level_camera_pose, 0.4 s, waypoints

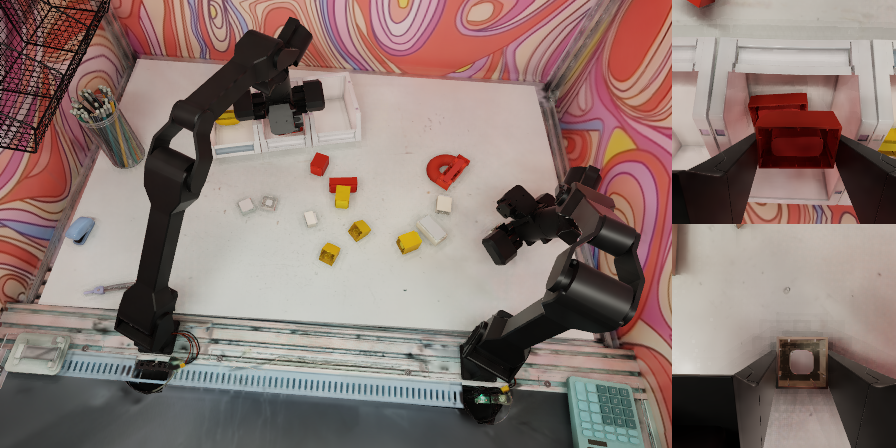R 375 789 404, -25 91 32, 80 0 60, 27. L -106 707 658, -2 94 34, -99 4 -16, 43. Camera 811, 2 88 47, 100 -2 0
R594697351475591532580500560027 L474677415498594534401504484043

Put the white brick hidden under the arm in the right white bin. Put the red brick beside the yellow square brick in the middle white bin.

R594697351475592532580500560000 L474687415496596529401500483000
